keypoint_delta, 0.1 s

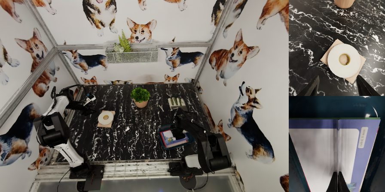R 216 848 332, 2 100 0, 26 0 -96, 2. L -376 741 496, 61 74 28, 52 -11 -85, 64. Camera 884, -1 77 64, 100 1 0

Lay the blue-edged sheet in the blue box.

R500500500490500538510500462 L500500500502499496498500504
